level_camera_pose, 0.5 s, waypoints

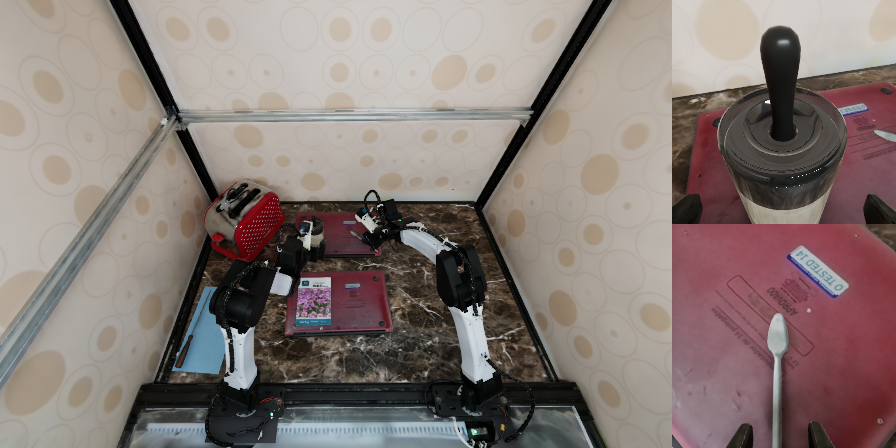R 120 858 631, -41 81 41, 71 0 71, 34. L -88 817 601, 26 29 92, 96 0 -27, 93. Camera 907, 0 77 63, 100 0 0
R530714408459581541571500571034 L478704400526529592596500473093

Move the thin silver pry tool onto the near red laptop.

R530718407460582541571500570033 L480706406526530592596500473094
